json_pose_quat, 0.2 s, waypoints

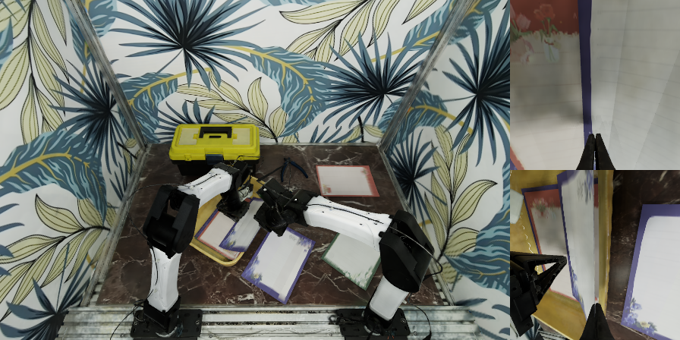R 271 23 112, 22 38 -90, -46 -77 -44, 0. L 324 111 46, -11 -12 -99, -49 -86 16, 0. Camera -112 55 883, 62 -1 -78, -1 -100 1
{"right": {"position": [0.271, 0.023, 0.112], "rotation": [0.220, -0.939, 0.260, -0.056], "gripper": 0.000}, "left": {"position": [0.324, 0.111, 0.046], "rotation": [0.072, 0.962, -0.259, -0.039], "gripper": 0.000}}

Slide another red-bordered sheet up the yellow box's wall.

{"right": {"position": [0.255, -0.002, 0.179], "rotation": [0.291, -0.919, 0.254, -0.077]}, "left": {"position": [0.353, 0.156, 0.060], "rotation": [0.011, 0.965, -0.263, -0.015]}}
